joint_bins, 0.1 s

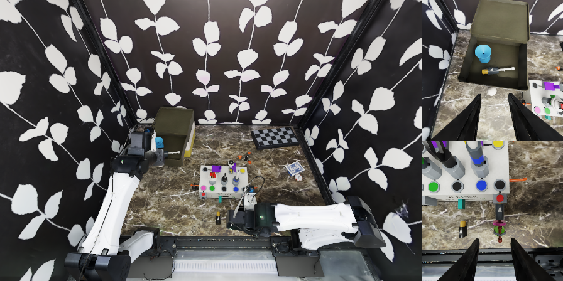R joints 84 77 54 -61 30 84, 114 -89 126, 50 1 -87, -4 -100 -4, 51. L joints -4 64 70 -55 -4 -6, 301 293 270, 66 1 -75, 5 -100 3, 47. Camera -118 68 886, 63 -1 -77, 0 -100 1

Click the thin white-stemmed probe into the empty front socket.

123 117 124 125 124 122 142 124 133 135 124 122 116 133
